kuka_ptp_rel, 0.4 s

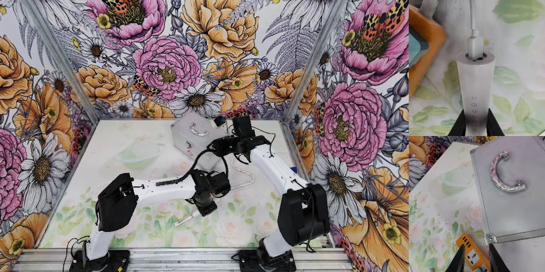R joints 15 89 72 -30 -32 -1, 376 -106 214, 42 67 -62, 60 -71 -37, 29. L joints -65 121 94 -56 -2 -4, 187 -79 47, 8 -8 -99, -87 -49 -3, 23. Camera -130 -69 868, 65 -1 -76, 0 -100 1

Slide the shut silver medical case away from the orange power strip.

R: PTP_REL {A1 2.82, A2 9.66, A3 5.72, A4 6.90, A5 2.18, A6 -7.78}
R: GRIP(28.8)
L: PTP_REL {A1 -0.14, A2 -0.91, A3 1.28, A4 -2.06, A5 -0.09, A6 -0.22}
L: GRIP(50.3)
